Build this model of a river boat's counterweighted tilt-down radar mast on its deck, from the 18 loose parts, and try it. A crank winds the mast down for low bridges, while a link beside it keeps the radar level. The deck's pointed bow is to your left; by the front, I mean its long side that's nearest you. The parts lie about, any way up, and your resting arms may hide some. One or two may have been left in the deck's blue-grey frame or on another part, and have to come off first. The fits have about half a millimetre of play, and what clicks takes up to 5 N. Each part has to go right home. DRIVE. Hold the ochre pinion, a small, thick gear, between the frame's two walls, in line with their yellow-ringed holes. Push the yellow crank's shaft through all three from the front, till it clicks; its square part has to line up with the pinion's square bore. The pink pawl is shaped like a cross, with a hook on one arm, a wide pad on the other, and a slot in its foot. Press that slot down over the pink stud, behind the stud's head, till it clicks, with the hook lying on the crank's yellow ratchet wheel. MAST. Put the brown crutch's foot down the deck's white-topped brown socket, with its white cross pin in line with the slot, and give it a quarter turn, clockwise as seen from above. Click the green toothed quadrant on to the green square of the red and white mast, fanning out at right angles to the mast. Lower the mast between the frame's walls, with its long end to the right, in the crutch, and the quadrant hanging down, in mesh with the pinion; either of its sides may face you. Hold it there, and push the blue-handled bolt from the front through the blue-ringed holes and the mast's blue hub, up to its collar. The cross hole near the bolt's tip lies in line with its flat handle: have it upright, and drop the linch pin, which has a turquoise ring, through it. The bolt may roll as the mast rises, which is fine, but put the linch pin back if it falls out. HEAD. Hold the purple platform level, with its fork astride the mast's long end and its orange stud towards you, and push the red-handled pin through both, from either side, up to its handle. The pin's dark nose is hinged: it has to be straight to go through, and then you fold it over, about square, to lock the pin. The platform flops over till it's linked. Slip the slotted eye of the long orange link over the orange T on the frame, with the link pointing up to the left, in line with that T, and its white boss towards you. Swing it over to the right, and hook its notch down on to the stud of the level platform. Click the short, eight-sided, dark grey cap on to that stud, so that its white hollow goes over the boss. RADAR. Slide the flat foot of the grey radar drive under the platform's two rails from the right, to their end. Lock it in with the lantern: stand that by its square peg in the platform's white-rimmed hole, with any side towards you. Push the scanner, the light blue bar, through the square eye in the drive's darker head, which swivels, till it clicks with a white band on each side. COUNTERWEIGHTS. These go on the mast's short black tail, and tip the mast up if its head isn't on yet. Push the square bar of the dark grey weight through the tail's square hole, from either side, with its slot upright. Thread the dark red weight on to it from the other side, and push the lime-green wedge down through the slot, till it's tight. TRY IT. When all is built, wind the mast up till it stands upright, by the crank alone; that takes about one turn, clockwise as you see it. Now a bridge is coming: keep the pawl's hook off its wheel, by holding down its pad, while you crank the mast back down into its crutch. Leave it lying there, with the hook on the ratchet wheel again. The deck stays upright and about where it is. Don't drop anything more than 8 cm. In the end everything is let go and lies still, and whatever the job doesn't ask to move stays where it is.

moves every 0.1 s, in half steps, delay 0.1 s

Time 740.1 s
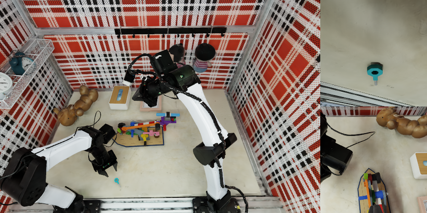C550 R474625363423562514509489599000 L444705316522593470582499558038

R502496499
hold
R498506501
R498508501
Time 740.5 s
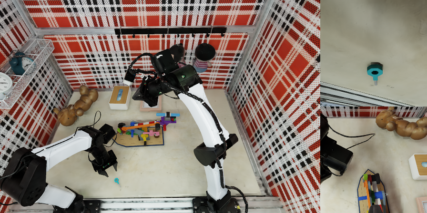C550 R474623362423561515509488599000 L444705316522593470582499558038

R498508501
R500508503
R500506503
R500504503
hold
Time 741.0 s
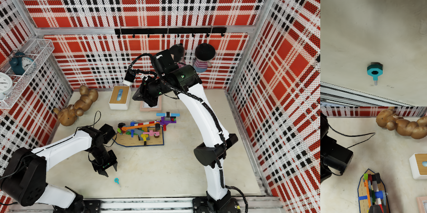C550 R474624363423562515509488599000 L444705316522593470582500558038

hold
R499508508499502498500
R502514514496504498500
R502520522495506497500
R503526526495506497500
R503530529493506495500
R501536530493506495500
R500534528493506495500
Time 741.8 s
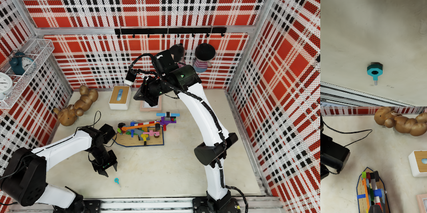C550 R475626365424563515511490599000 L444705316522593470582499558038

R498538533491506495500
R501534533493508495500
R500534534493508495500
R500536534492508494500
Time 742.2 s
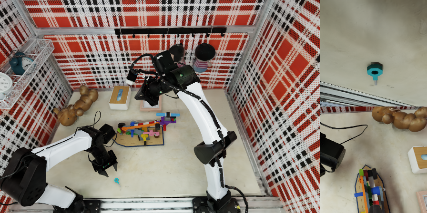C550 R475629367425564516513492599000 L444705316522593470582499558038

R500538534492506494500
R501542536492508494500
R503542532489508493500
R504538530491508495500
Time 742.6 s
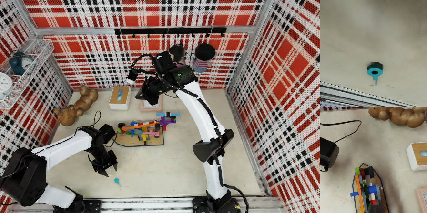C550 R476632371426565516516494599000 L444705316522593470582499558038

R503536532492508494500
R501538533492508494500
R500542534492506494500
R501540533492506494500
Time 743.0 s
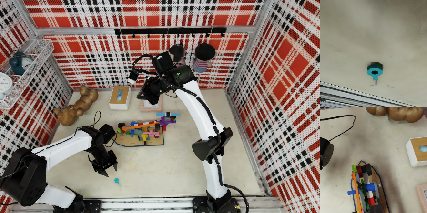C550 R476635374427566516518496598000 L444705316522593470582499558038

R504536533493508495500
R506534532493508495500
R504534530493508495500
R503540532492508494500
